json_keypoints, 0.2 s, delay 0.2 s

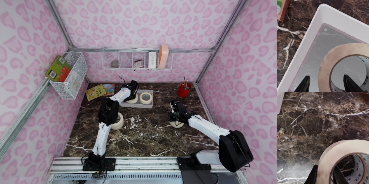R 307 -207 79, 51 4 -86, 9 -100 1, 24. L 508 149 41, 40 21 -89, 41 -91 -2, 57. Camera -115 58 880, 64 -1 -77, -1 -100 0
{"right": {"points": [246.1, -211.8, 182.3, 304.8, -185.1, 78.7, 308.7, -228.9, 79.0]}, "left": {"points": [459.8, 124.4, 148.3, 524.1, 114.1, 40.4, 492.3, 184.1, 42.2]}}

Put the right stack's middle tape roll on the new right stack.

{"right": {"points": [243.5, -212.7, 170.2, 303.4, -197.8, 66.8, 305.2, -217.8, 66.9]}, "left": {"points": [467.0, 128.0, 140.5, 530.5, 121.6, 33.3, 502.0, 183.9, 34.6]}}
